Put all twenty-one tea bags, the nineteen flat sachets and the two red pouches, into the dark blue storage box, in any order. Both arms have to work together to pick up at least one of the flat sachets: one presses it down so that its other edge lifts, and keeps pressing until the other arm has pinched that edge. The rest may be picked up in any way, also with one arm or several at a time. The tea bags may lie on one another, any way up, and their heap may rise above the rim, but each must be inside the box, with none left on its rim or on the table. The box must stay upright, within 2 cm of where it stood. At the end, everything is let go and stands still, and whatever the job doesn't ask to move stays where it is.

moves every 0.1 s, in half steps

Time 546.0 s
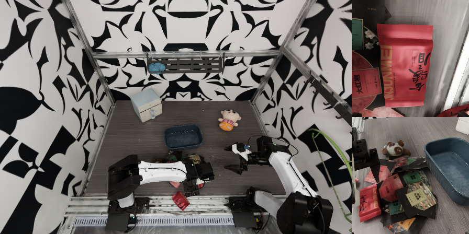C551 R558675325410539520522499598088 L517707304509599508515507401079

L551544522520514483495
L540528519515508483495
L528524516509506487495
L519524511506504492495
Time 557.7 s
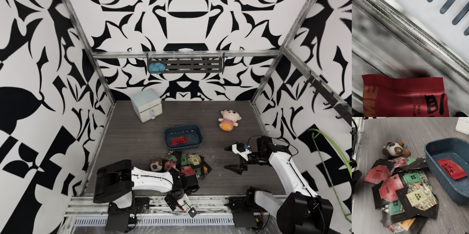C551 R558675325410539520522499598088 L504720287512598485422500437075

L505506494496500499495
L502506494494500501495
L499506494496500502495
L499506494496502502495
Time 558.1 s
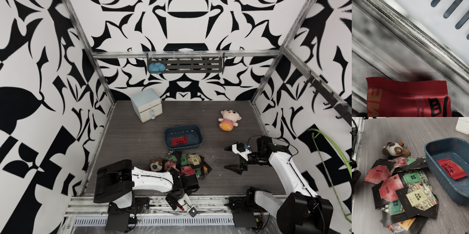C551 R558675325410539520522499598088 L505720286513598484423500436068

L498506496496502502495
L498506496498502503495
L495508496498504503495
L495508496499504504495
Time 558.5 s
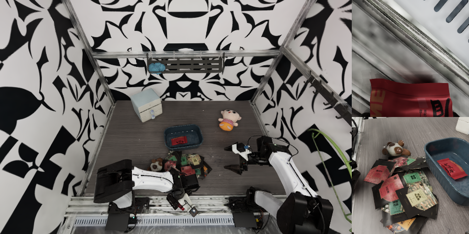C551 R558675325410539520522499598088 L506720286514598483423500436062

L492508497499504504495
L492508497499504504495
L491508499501504506495
L488510499501504506495
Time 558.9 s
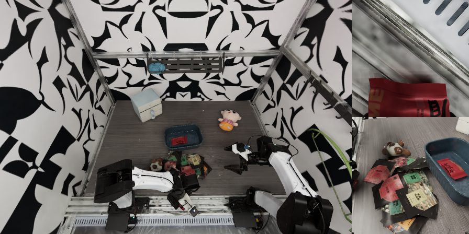C551 R558675325410539520522499598088 L506720286515597483423500436057

L490510500501504506495
L489510502501504506495
L487510501501504506495
L487510501501504506508
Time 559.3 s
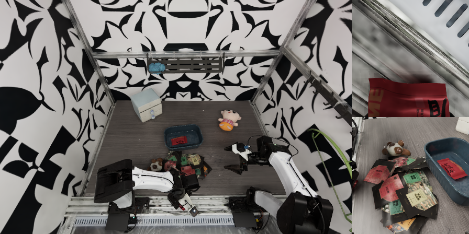C551 R558675325410539520522499598088 L507720286515597482423500436055

L487510501502504507500
L487510501502504507500
L487510501502504507500
L487510501502502507500
L487510501502502507500
L486510502502502507500
L488510503502502507500
L488510503502502507500
L490478503502502507500
L494448501502502507500
L499412509502502507500
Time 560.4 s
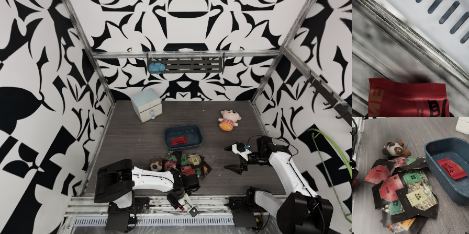C551 R558675325410539520522499598088 L505718286511598482423497436055

L513382519
L512390534506474502500
L503414544506448509500
L494436562504418518500
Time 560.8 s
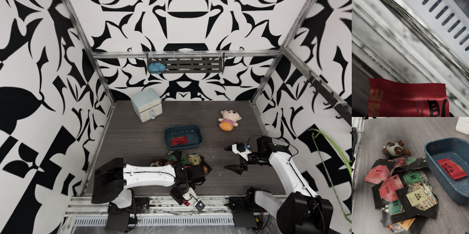C551 R558675325410539520522499598088 L509704289513598483432496427055

L497440579507400520500
L507438599510388520500
L509438610511384518500
L510442621511382515500
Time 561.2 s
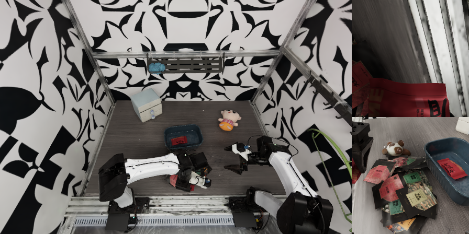C551 R558675325410539520522499598088 L512697303511599490478493403055

L510446626512380514500
L509458623515380511500
L507466619516382509500
L507474626515382506500
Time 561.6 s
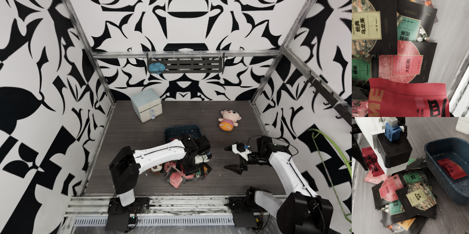C551 R558675325410539520522499598088 L516693321509600499534496406055

L512476640518380503500
L518478659518380499500
L519480667520380497500
L518480672521380495500
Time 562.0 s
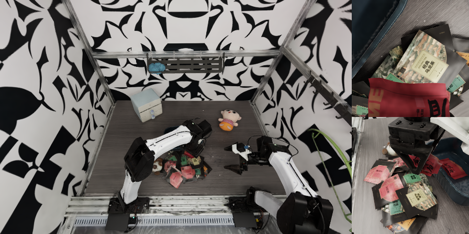C551 R558675325410539520522499598088 L521693345507599508580499440055

L517480671522380494500
L511480651521382491500
L503480631520384490500
L495510605518410493500
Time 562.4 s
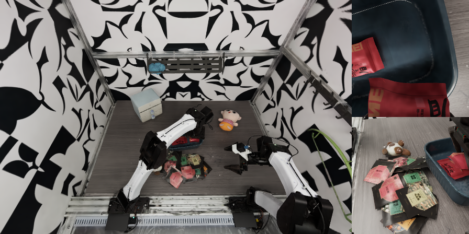C551 R558675325410539520522499598088 L526694366507598518599496485055

L493538591516434495500
L485568561510460503500
L488582543509476504500
L490570530511486505500
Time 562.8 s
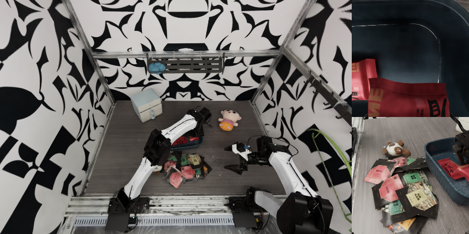C551 R558675325410539520522499598088 L526704374504598519599494510055

L492552524512490504500
L497520528516492502500
L499500529516494502500
L496488526516496502500
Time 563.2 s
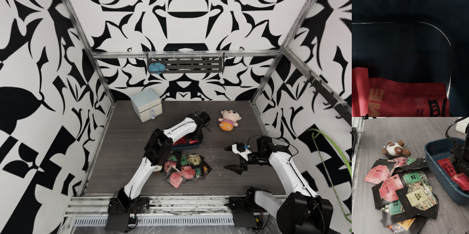C551 R558675325410539520522499598088 L526712374503598519599494512055

L493486522512496504500
L490486520511496505500
L489484519511496505500
L490484517509496504500
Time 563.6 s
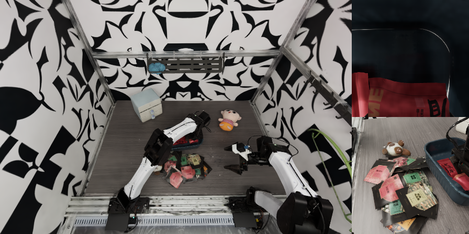C551 R558675325410539520522499598088 L526712375503598521599495512055

L495486514508496503500
L497486510506498502500
L500488507
L499494502
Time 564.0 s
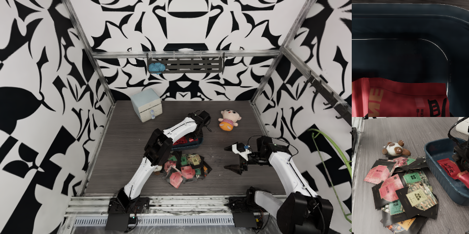C551 R558675325410539520522499598088 L525711377501597525599495513055

hold
hold
hold
hold
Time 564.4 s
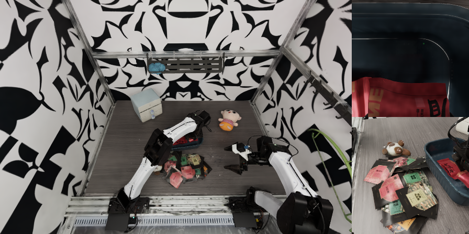C551 R558675325410539520522499598088 L525711377500597525599496514055

hold
L501500498500500497514
L501498498500500497511
L501500498500500497505
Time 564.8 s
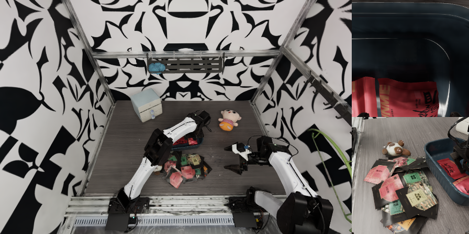C551 R558675325410539520522499598088 L525711377500597525599496514067

hold
hold
hold
L500464497
